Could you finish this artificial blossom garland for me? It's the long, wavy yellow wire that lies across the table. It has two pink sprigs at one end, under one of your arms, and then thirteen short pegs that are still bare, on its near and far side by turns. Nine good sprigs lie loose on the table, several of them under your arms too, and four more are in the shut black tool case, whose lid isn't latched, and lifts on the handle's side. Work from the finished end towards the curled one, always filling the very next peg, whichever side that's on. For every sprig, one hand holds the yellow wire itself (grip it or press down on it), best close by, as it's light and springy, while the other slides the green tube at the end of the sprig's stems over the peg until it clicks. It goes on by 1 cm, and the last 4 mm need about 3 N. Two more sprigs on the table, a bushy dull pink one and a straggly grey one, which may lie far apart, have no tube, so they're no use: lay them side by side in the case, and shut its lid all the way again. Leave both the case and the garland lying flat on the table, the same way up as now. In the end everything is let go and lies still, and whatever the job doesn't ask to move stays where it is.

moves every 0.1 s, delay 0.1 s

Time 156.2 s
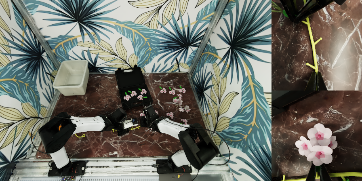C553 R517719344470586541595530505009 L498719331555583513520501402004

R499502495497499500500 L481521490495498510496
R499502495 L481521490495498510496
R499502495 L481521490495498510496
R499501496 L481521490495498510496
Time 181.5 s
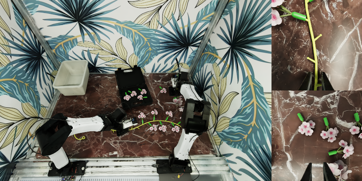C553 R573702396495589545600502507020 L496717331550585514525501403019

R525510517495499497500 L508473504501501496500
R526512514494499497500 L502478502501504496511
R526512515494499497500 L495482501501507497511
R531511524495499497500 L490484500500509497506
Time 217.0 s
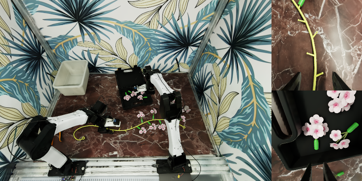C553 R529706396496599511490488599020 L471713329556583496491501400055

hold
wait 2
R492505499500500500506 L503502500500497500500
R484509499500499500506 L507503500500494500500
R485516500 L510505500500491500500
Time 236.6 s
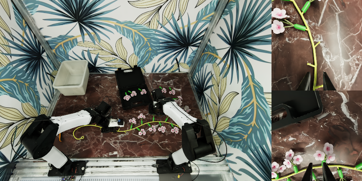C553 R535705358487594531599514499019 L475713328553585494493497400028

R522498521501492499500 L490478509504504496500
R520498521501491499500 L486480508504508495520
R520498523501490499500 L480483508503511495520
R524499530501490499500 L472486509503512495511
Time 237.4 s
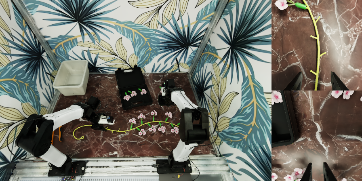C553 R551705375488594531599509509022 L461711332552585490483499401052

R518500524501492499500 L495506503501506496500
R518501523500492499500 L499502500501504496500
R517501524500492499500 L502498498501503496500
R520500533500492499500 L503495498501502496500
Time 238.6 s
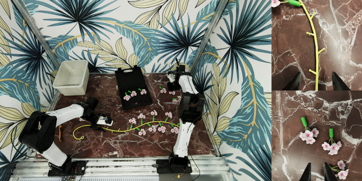C553 R573704406490594533596500528023 L459714331555583487477500403054

R512511523499494501500 L500498501
R507514515498495501500 L500498501
R503514510497496502500
R500513508498496502500
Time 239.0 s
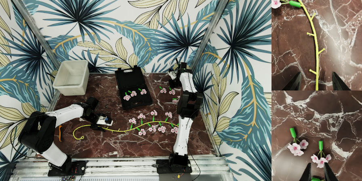C553 R577707414491594533595498532023 L459713332555583488477501403054

R499513506498497502500
R499512504498498502500
R500511505499498502500
R500510506
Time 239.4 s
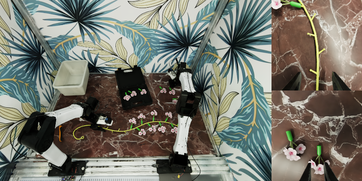C553 R577709416490594532594498534023 L459713332555583488477501403054

R500511506
R500510505
R500509503
R499507500499499503500
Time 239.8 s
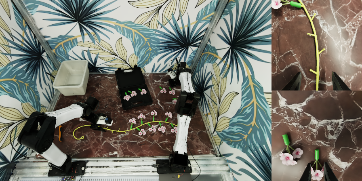C553 R578711419490594533594497535023 L459713332555583488477501403054

R499506499
R498505499
R498505499
R497505499
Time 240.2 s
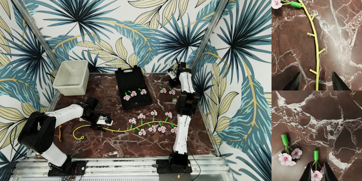C553 R578711419490594533593498536023 L459713332555583488477501403054

R498505499
R499505499
R499505499
R499503499
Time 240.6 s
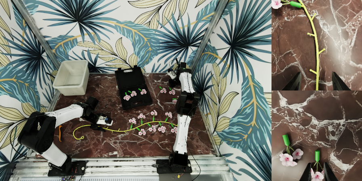C553 R578712418488594532593500536023 L459713332555583488477501403054

hold
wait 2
R500506500 L506502498500503500500
R500511500499501499500 L511504496500506500500
R500515500 L516506494500509500500
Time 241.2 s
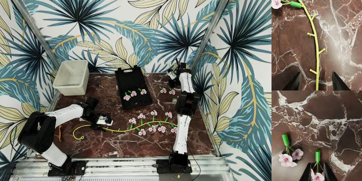C553 R577713418487594531593500536023 L459713331555583488477501403054

R500515502 L517507494500509500500
R501515503 L516508497500509500500
R502510504 L511504503501506500500
R502507505 L509505505502505500500
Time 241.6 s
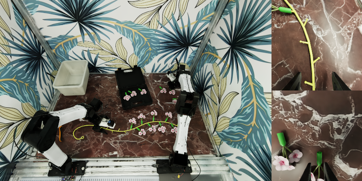C553 R577717417487595530593501536023 L464715328553583482469499405054

R502507505502502499500 L507507505502504499500
R501509504 L506510504501504500500
R501511502 L506512503501503500500
R501509503 L505512502501503500500
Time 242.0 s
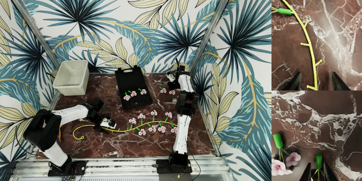C553 R577719418487594530593501536023 L464717329553583482468500405054

R501507503 L505509502501503500500
R501503504 L503508500
R501502504 L501508499
R501502503 L501507498
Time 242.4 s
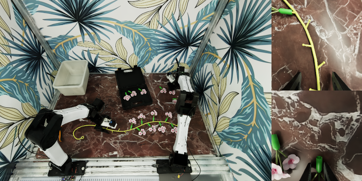C553 R577721418487594530593501536023 L465717330554582483468502405054

R501502503 L501507498
R500502503 L501507498
R501502502 L501506499
R501502501 L501503500
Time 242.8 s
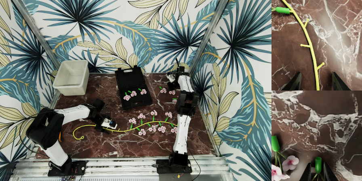C553 R577720418488594532594501535023 L465719329553583481466500406054

R502502500
R501502499 L501499502
L500499502
L500499502
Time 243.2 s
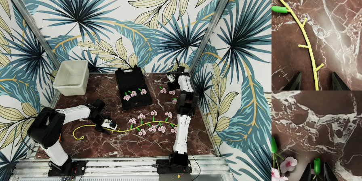C553 R578721419488594532594500534023 L466719329553583481465500406054

L500499502
hold
L500499502
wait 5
R500500499500500500484
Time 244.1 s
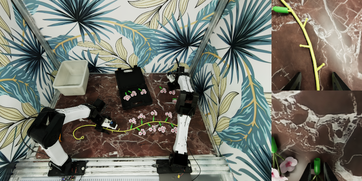C553 R578721419488594532594500534023 L466719329553583481465501406054

R500500499500500500484
R500500499500500500492
hold
hold
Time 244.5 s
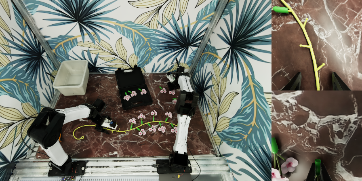C553 R577721419487594532594501534009 L466719329553583481465501406054

hold
R500487499 L500500499500500500485
R501474498 L500501499500500500485
R498460496504500499500 L499501499500500500477
R494448495510499498500 L499501499500500500485
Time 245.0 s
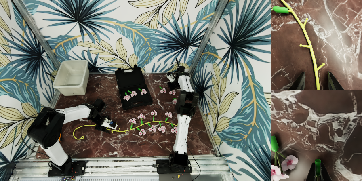C553 R578719418488594531594500534009 L466719329553583481465501406034

R491440493514499498500 L499501499500500500492
R485434492515498499500 L500501499500500500491
R478435494516497499500 L499501499500500500491
R470447487512496500500 L499501498500500500495
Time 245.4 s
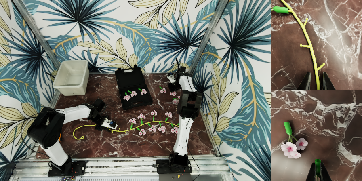C553 R575711410489593534594498534009 L466719329553583482465501406018

R475463492508497501500 L499501498
R474471489505497502500 L498501498499495500500
R475475485503498503500 L496501499499490500500
R469476475500497503500 L495499500499485500500
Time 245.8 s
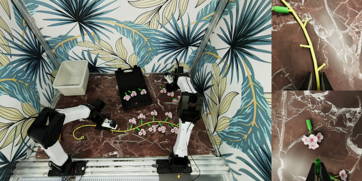C553 R568708403487594533593500537009 L466719329554582483467502406018

R474471484502497503500 L495499500499487501500
R472470483502497503500 L495499501499490501500
R472474478501498503500 L496500502499493501500
R468478470498498504500 L496500502499495501500
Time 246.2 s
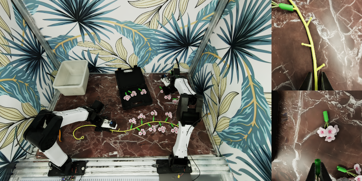C553 R561707396485595529592502540009 L466719329555582487475502403018

R473477478500498504500 L496500502500496501500
R473476479500498504500 L496501501500497501500
R472477476499498504500 L496502501500497502500
R466479469497497505500 L497503501
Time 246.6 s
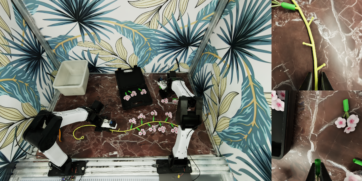C553 R554707387483596524591505542009 L465719329556582488477501403018

R471478477498498504500 L497503500
R472478476498498505500 L497503500
R472480474498499505500 L497503500
R467482466496498506500 L497503500
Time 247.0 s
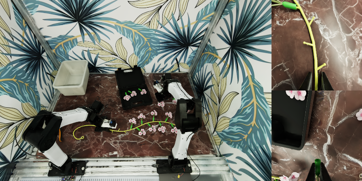C553 R546706379482597518590509544009 L465719329556582488478501402018

R471480474498498505500 L497503500
R471480476498499506500 L497503500500500501482
R471481474497499506500 L498503500500500501482
R466483467495499506500 L498503497499500501494
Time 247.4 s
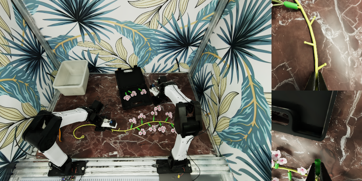C553 R539705370480597512588513545009 L465719331556582490479503402005

R471482474497499506500 L498503496
R471482473497499506500 L498503496
R472482471496500506500 L498503496
R467483466495500506500 L498503496
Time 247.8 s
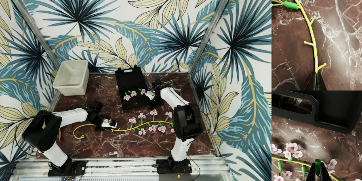C553 R530705360478597504587518545009 L465719331556582490479503402004

R472482473496500506500 L498503496
R472483473496500506500 L497504496498501502496
R472483471495500506500 L495504495498501503496
R467484465494500506500 L494505494498501504496
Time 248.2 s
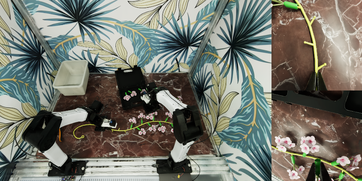C553 R523705352476597499586522546009 L465719331556582490479503402004

R472484471496500506500 L495504494497500504496
R473484472495501506500 L493506493497500505496
R472484471495501506500 L491509492497500506496
R467484466494500506500 L489511491496500507496
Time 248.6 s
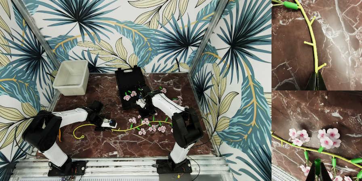C553 R514704342474596492585527545009 L465719331556582490479503402004

R473484471495500506500 L489511491496500507496
R474484471494501506500 L489511491496500507496
R473485470494502506500 L489511491496500507496
R468486465493501506500 L489511491496500507496
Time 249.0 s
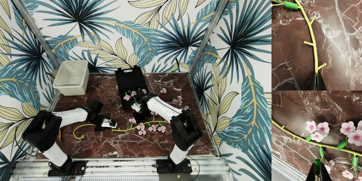C553 R507704333473595486584531544009 L465719331556582490479503402004

R473486471494501506500 L489511491496500507496
R475494476495502507500 L489511491496500507496
R475502478496502507500 L489511491496500507496
R474508477496501507500 L489511491496500507496
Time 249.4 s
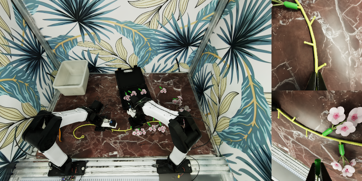C553 R501707324472594479584534542009 L465719331556582490479503402004

R474503482498500507500 L489511491496500507496
R479505491499501507500 L489511491496500507496
R484508497499502506500 L489511491496500507496
R486510498499501505500 L489511491496500507496
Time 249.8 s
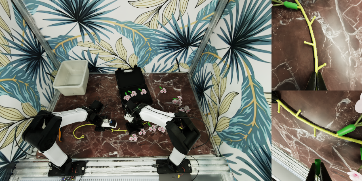C553 R496711319470593477583537541009 L465719331556582490479503402004

R487509498499500504500 L489511491496500507496
R487505499500500505500 L489511491496500507496
R488500499500500505500 L489511491496500507496
R489498501500499504500 L489511491496500507496
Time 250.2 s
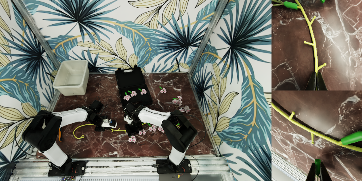C553 R495716318469592477583538540009 L465719331556582490479503402004

R488498503499499504500 L489511491496500507496
R488499504499499504500 L489511491496500507496
R487498506500499504500 L489511491496500507496
R487494507500499505500 L489511491496500507496
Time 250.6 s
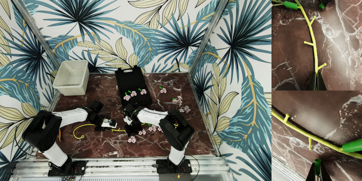C553 R495718318470592476584538540009 L465719331556582490479503402004

R487491507501499505500 L489511491496500507496
R489491506501499504500 L489511491496500507496
R490491505501499504500 L489511491496500507496
R490491505501499504500 L489511491496500507496
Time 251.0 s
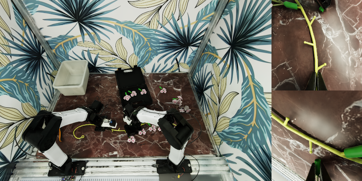C553 R494719319469592476583538540009 L465719331556582490479503402004

R490491505501499504500 L489511491496500507496
R491491504501499504500 L489511491496500507496
R494493502 L489511491496500507496
R497496499 L489511491496500507496
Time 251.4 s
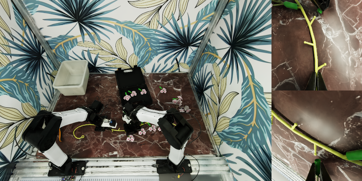C553 R491717320467591477582540540009 L465719331556582490479503402004

R499498499 L489511491496500507496
R500498499 L489511491496500507496
L489511491496500507496
L489511491496500507496
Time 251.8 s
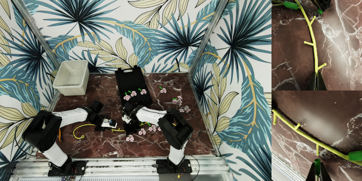C553 R491717320466591476582541541009 L465719331556582490479503402004

R499499502 L489511491496500507496
R497500505 L489511491496500507496
R496500507 L489511491496500507496
R498502505 L489511491496500507496
R501504501 L489511491496500507496
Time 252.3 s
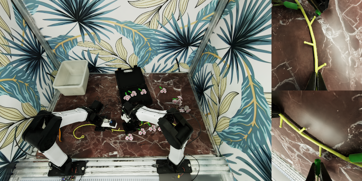C553 R489716322465591478581542542009 L465719331556582490479503402004

R503505499498501498500 L489511491496500507496
R503505499 L489511491496500507496
R503505499 L489511491496500507496
R503505499 L489511491496500507496
R503504499 L489511491496500507496
R502503500 L489511491496500507496
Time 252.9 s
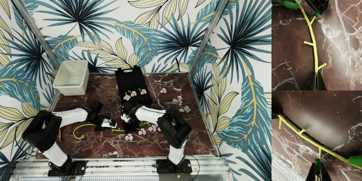C553 R490717321465591477581541541009 L465719331556582490479503402004

R502501500 L489511491496500507496
L489511491496500507496
L489511491496500507496
L489511491496500507496
R501501501 L489511491496500507496
R501502501 L489511491496500507496
R501502501 L489511491496500507496
R501502501 L489511491496500507496
R501502501 L489511491496500507496
L489511491496500507496
L489511491496500507496
L489511491496500507496
L489511491496500507496
L489511491496500507496
R499501503502500500500 L489511491496500507496
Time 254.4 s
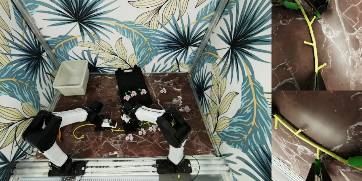C553 R490717321466591476582541541009 L465719331556582490479503402004

R498501506503500500500 L489511491496500507496
R497501508505500501500 L489511491496500507496
R497501509505500500500 L489511491496500507496
R498500508505500500500 L489511491496500507496
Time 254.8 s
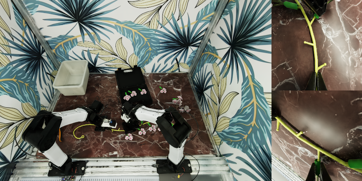C553 R489718323465591478581541541009 L465719331556582490479503402004

R499500505503500500500 L489511491496500507496
R500500504 L489511491496500507496
R500500504 L489511491496500507496
R499500504 L489511491496500507496
R499500503 L489511491496500507496
R499500503 L489511491496500507496
R499500503 L489511491496500507496
R499500503 L489511491496500507496
R499500503 L489511491496500507496
R499500503 L489511491496500507496
R499500503 L489511491496500507496
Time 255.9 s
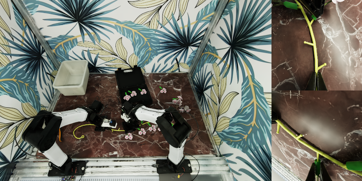C553 R489718324465591479581540542009 L465719331556582490479503402004

R499500502 L489511491496500507496
R499499502 L489511491496500507496
R499499502 L489511491496500507496
L489511491496500507496
L489511491496501507496
L489511491496501507496
L489511491496501507496
L489511491496501507496
L489511491496501507496
R496499505 L489511490496501507496
R492499510498500501500 L489511490496501507496
R488498519502500503500 L491511485494502506496
R486496524505500504500 L492510481493503505496
